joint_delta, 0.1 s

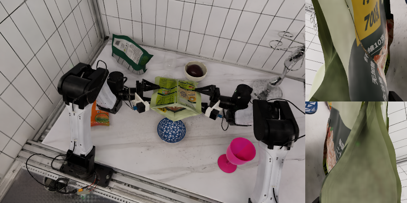R joints 13 139 71 65 -82 -72, 412 -34 86, -9 100 0, 37 4 93, 71. L joints -2 118 37 67 66 82, 375 138 90, 37 -93 -9, -37 -5 -93, 68. Camera -120 6 808, 53 16 -84, 30 -95 1

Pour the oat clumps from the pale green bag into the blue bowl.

R499485521583479420459 L508493503595531593459
